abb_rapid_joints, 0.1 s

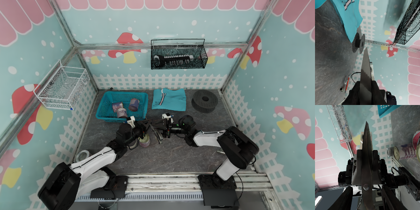R joints 39 95 37 58 -49 103, 245 48 212, 6 100 -1, -23 1 -97, 41. L joints -34 62 22 29 10 -95, 283 81 203, 71 -68 -19, 23 -3 97, 17. Camera -118 42 881, 62 -1 -79, -1 -100 1
T_ROB_R: MoveAbsJ [39.0,95.3,36.7,58.5,-48.6,103.1], vmax, fine, tool0;
T_ROB_R: g_MoveTo 40.5;
T_ROB_L: MoveAbsJ [-34.0,62.2,21.9,29.5,9.7,-95.1], vmax, fine, tool0;
T_ROB_L: g_MoveTo 16.6;

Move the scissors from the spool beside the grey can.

T_ROB_R: MoveAbsJ [32.7,85.7,35.7,40.7,-55.2,90.4], vmax, fine, tool0;
T_ROB_R: g_MoveTo 41.6;
T_ROB_L: MoveAbsJ [-33.4,61.5,21.8,29.2,10.3,-94.6], vmax, fine, tool0;
T_ROB_L: g_MoveTo 0.0;
